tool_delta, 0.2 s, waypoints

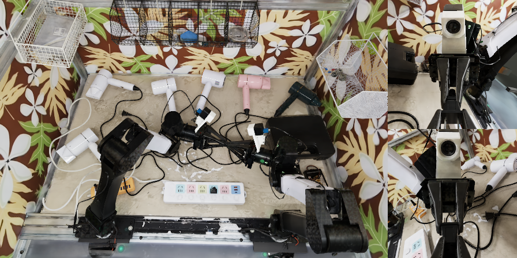R 128 736 372, -92 9 39, 39 44 81, 14. L 94 735 387, 93 -6 -36, -35 -43 -83, 24. Camera 898, 0 86 52, 100 1 0

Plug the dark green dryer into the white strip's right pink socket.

R501501500500500500486 L501501499499500501518
